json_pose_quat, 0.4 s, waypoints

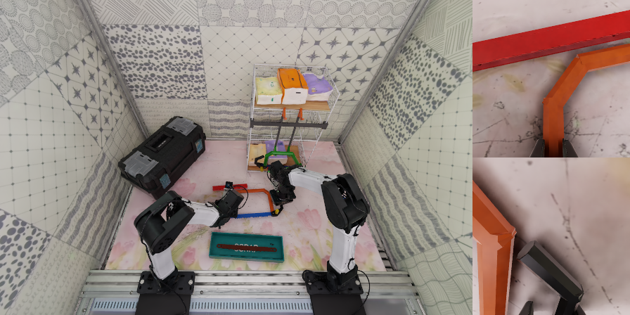R 322 -153 15, 1 -2 -100, 26 -97 2, 31. L 314 90 15, 64 -7 -77, -13 -99 -1, 15. Camera -119 62 894, 63 -1 -78, 0 -100 1
{"right": {"position": [0.322, -0.153, 0.015], "rotation": [0.011, 0.991, 0.130, 0.005], "gripper": 0.031}, "left": {"position": [0.314, 0.090, 0.015], "rotation": [0.017, 0.938, -0.061, 0.340], "gripper": 0.015}}

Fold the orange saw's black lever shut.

{"right": {"position": [0.327, -0.158, 0.040], "rotation": [-0.003, 0.997, 0.072, 0.002], "gripper": 0.032}, "left": {"position": [0.313, 0.089, 0.015], "rotation": [0.016, 0.938, -0.066, 0.339], "gripper": 0.040}}
